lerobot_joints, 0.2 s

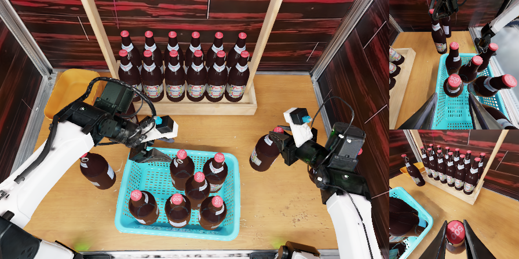R joints -13 60 46 -20 -40 -25, 326 -267 246, 76 49 -44, 55 -84 2, 29. L joints -26 93 85 -57 49 57, 271 34 251, -9 -79 -60, -100 8 4, 55. Camera -7 -12 867, 48 -4 -88, -1 -100 3
{"right_j1.pos": -13.1, "right_j2.pos": 60.3, "right_j3.pos": 46.3, "right_j4.pos": -19.8, "right_j5.pos": -40.0, "right_j6.pos": -24.7, "right_grip.pos": 30, "left_j1.pos": -25.8, "left_j2.pos": 92.8, "left_j3.pos": 84.6, "left_j4.pos": -57.0, "left_j5.pos": 49.3, "left_j6.pos": 56.6, "left_grip.pos": 59}

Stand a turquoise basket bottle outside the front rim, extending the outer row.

{"right_j1.pos": -12.9, "right_j2.pos": 60.1, "right_j3.pos": 46.3, "right_j4.pos": -20.0, "right_j5.pos": -41.8, "right_j6.pos": -24.4, "right_grip.pos": 0, "left_j1.pos": -26.4, "left_j2.pos": 90.6, "left_j3.pos": 83.8, "left_j4.pos": -54.6, "left_j5.pos": 50.0, "left_j6.pos": 55.1, "left_grip.pos": 60}
